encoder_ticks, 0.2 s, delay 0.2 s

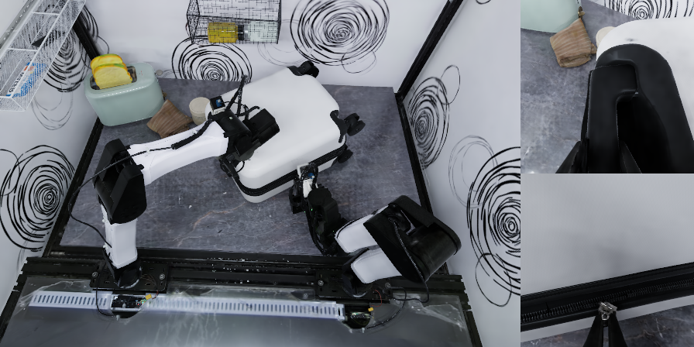R joints 38 81 5 55 16 6, 277 -152 87, 88 33 -34, 35 -94 1, 6. L joints -51 111 96 -63 -48 -74, 354 71 197, 67 36 -65, 48 -88 0, 30. Camera -176 -43 894, 51 0 -86, 3 -100 2
2480,2971,2103,2676,2233,2113,6,1468,3311,3144,1332,1496,1211,30

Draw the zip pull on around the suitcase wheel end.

2331,2947,2084,2702,2080,2065,1,1468,3311,3144,1332,1496,1211,25
